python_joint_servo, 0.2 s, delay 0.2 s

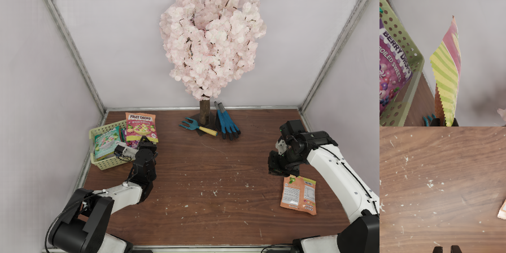R joints 8 80 73 -73 -8 25, 265 -241 165, 14 17 -98, -26 -94 -20, 10. L joints -20 85 30 47 -34 -69, 409 260 184, 96 25 -12, 21 -37 91, 8. Camera -112 52 882, 64 2 -76, 0 -100 -2
right.servo_j([0.143, 1.404, 1.280, -1.273, -0.146, 0.436])
right.gripper.move(0.010)
left.servo_j([-0.357, 1.475, 0.528, 0.822, -0.596, -1.213])
left.gripper.move(0.008)

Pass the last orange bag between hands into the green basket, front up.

right.servo_j([-0.059, 1.333, 1.119, -1.173, -0.068, 0.148])
right.gripper.move(0.009)
left.servo_j([-0.199, 1.561, 0.693, 0.592, -0.506, -1.588])
left.gripper.move(0.000)
